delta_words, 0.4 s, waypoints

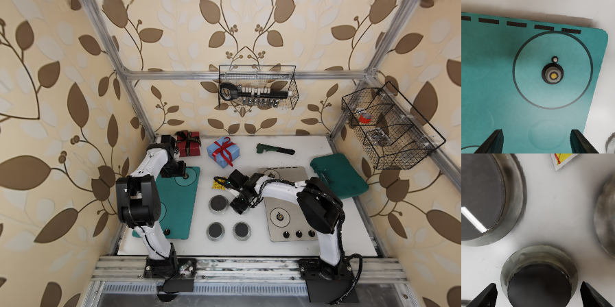R 38 856 384, -17 98 14, 65 0 76, 80. L -272 781 499, -1 98 19, 100 0 6, 62. Camera 888, -1 78 63, 100 1 0

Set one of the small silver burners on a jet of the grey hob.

R right 1 down 8 tipright 1 open 1 L right 0 tipaway 0
